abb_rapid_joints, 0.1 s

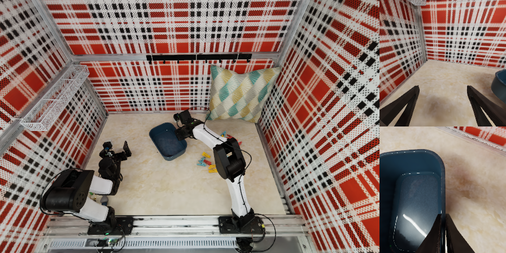R joints 31 123 100 -33 -7 1, 465 -7 105, 43 40 -81, 55 -83 -11, 5. L joints -1 89 11 76 -14 -2, 365 332 149, 98 21 -5, 21 -98 3, 87. Camera -124 -75 889, 64 0 -77, 0 -100 -1
T_ROB_R: MoveAbsJ [30.7,122.5,100.2,-32.6,-7.1,0.5], vmax, fine, tool0;
T_ROB_R: g_MoveTo 5.5;
T_ROB_L: MoveAbsJ [-1.3,88.9,10.7,75.9,-13.7,-1.9], vmax, fine, tool0;
T_ROB_L: g_MoveTo 86.8;

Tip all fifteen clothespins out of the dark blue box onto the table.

T_ROB_R: MoveAbsJ [31.9,125.4,98.6,-28.5,-8.7,2.4], vmax, fine, tool0;
T_ROB_R: g_MoveTo 0.0;
